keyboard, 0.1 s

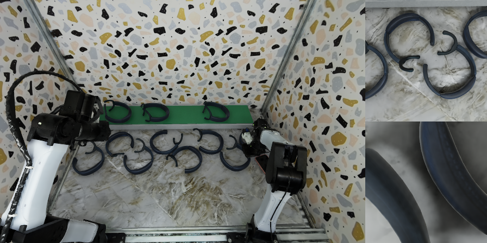R 347 841 533, -2 98 20, 98 -1 18, 12. L -293 523 427, -1 81 59, 100 0 2, 41. Camera 876, 0 74 68, 100 0 0

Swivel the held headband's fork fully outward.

R> f1 x12 L> x1
